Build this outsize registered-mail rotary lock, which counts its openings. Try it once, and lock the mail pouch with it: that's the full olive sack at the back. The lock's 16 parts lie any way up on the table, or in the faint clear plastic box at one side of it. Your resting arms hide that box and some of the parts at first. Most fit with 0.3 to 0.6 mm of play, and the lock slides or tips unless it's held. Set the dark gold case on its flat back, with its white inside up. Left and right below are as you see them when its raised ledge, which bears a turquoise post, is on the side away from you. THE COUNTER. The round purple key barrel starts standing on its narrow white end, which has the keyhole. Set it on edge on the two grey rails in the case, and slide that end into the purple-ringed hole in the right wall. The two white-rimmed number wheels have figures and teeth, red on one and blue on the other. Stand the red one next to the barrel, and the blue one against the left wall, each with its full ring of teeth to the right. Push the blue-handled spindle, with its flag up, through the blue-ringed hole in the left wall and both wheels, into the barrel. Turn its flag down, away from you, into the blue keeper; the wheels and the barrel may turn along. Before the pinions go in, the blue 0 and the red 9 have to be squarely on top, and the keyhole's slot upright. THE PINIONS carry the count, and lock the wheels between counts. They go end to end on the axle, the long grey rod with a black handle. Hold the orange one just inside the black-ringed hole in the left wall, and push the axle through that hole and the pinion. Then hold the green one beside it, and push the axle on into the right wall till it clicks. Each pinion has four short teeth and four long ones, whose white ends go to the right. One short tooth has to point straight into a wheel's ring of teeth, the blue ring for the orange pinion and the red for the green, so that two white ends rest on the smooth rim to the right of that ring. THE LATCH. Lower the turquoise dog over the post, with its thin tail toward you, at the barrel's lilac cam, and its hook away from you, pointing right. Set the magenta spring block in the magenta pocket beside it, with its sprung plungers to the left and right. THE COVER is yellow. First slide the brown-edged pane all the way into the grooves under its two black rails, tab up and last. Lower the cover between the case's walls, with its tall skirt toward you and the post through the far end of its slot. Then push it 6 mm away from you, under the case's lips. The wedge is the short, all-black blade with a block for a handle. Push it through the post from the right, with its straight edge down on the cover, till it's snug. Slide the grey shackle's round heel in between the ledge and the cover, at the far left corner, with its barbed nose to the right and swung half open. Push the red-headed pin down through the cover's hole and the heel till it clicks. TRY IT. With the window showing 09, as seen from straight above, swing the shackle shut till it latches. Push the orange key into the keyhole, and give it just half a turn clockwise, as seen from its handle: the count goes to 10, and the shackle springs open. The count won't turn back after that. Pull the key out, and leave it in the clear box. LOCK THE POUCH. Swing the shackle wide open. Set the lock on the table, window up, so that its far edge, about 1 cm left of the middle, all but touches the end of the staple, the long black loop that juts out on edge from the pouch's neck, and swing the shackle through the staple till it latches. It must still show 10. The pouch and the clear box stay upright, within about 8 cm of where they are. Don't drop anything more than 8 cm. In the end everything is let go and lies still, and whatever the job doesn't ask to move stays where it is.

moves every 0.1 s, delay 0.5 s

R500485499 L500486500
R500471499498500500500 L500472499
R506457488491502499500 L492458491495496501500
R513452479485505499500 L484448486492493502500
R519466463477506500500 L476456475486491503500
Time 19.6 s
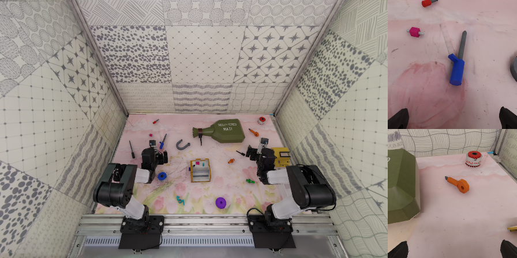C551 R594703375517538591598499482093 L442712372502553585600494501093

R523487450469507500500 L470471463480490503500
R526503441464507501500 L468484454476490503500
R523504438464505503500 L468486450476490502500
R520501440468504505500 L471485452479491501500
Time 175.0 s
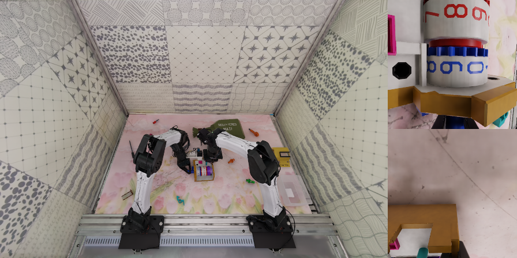C551 R524713355502600499600498507007 L492715340540575447506440420017

R496520490495499499494 L499499500498499497490
R496520490495499499494 L499499500498499497490
R496520490495499499494 L499499500498499498490
R496520490495499499494 L499499499497499498490
R496520490495499499494 L499499499497499498490
R496520490495499499494 L499499499497499498490
R496520490495499499494 L499499500498499497490
R496520490495499499494 L499499500498499497490
R496520490495499499494 L499499500498499498490
R496510495498500500494 L499499499497499498490
R496501499500500501494 L499499499497499498490
R496501499500500501514 L499499499497499498490
R495502499500500501510 L499499500498499497490
R495502500500500501507 L499499500498499497490
R497501499 L498499497496499498490
R497501499 L498499495496499499490
R497501500 L499499495496499499490
R497501500 L499499495497499500490
R497501500 L499499495497499500490
R497500500 L499499495
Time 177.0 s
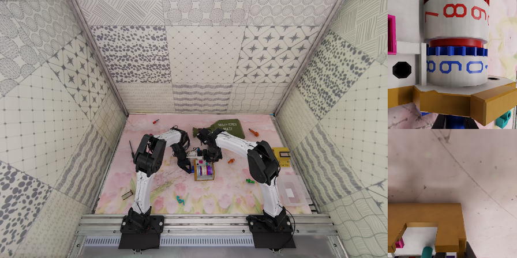C551 R524713355502600499600499506017 L492716341541575448505441419017

R497499500 L499499495
R497499500 L499499495
R497499500 L499499496
R497499500 L499499496
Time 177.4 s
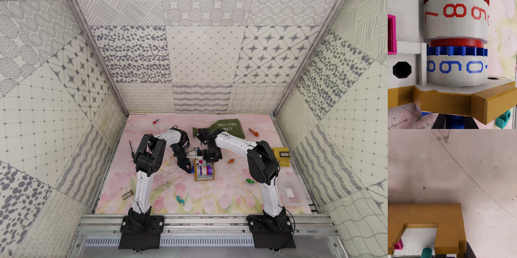C551 R524714355502600499600498506017 L492716341542574448505441420017

R497499500 L499499496
R497499500 L499499496
R498499500 L499499496
R498499500 L499499497
R498499500 L498499497
R498499500 L498499498
R498499500 L498499498
L498499498
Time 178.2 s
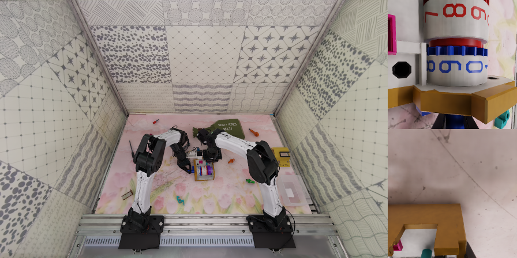C551 R524714355502600499600498507017 L492716340542574447505440420017

L498499498
L498499498
L499499498
L499499498
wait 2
R499494500 L499499500499499499490
R498489500 L499499500498498497490
R501482499 L500499500498499497490
R504478498
R508477497 L503500501
R509480497 L503499502
R510479497 L503500502499501498490
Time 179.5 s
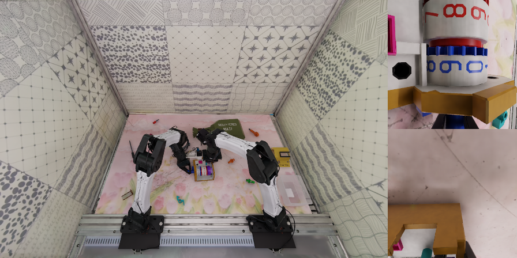C551 R523713355502600499600498507017 L492716340543573446506438422017

R511477497 L503500502498501498490
R512475497503501499500 L503499502498501498490
R513473498503501499500 L502499502498501499490
R515474498503501498500 L502499502
